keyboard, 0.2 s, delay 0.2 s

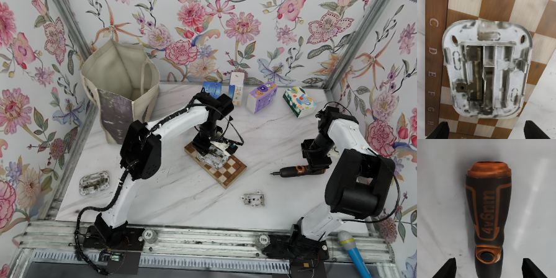R 376 780 411, 1 100 -1, 10 -1 -99, 61. L 0 779 480, 0 100 0, -52 0 -86, 68. Camera 859, 0 83 55, 100 0 0

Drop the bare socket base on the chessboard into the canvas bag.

L> f5
